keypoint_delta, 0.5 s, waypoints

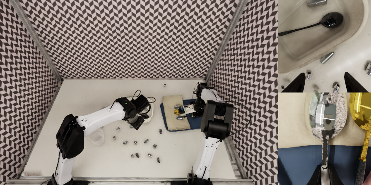R 339 857 508, 0 100 0, -10 0 100, 11. L -44 781 433, 2 95 31, 78 18 -60, 64. Camera 877, -1 77 64, 100 1 0

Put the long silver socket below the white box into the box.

R500490500500500511502500488 L503545484504478580459506458
